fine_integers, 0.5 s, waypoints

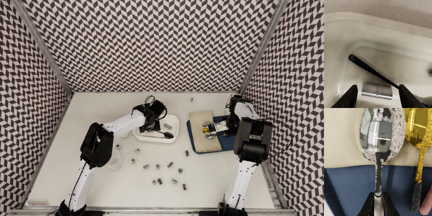R 399 -398 31, -1 0 -100, 99 10 -1, 11. L 441 24 36, 38 7 -92, 13 -99 -2, 58. Camera -111 -60 877, 64 1 -77, 0 -100 -1
39904,-39809,3067,-21009,-23271,62,1134,44116,2385,3566,-30316,-1945,-6118,5835

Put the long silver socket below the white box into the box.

40325,-37531,11948,-21023,-23278,54,0,43548,4008,13611,-29869,-4311,-6242,5881
